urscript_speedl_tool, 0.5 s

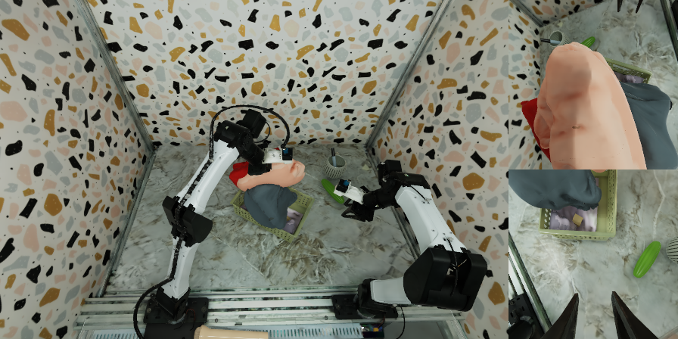R 325 704 402, -45 87 21, 44 1 90, 44. L 61 604 499, 55 82 15, -8 23 -97, 12. Camera 875, 0 77 64, 100 0 0

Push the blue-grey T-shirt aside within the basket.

speedl(in_tool([0.052, -0.024, 0.047, 0.02, -0.12, 0.16]), a=5) # right
rq_move(134) # right
speedl(in_tool([-0.069, -0.029, -0.069, 0.09, -0.04, -0.04]), a=5) # left
rq_move(255) # left
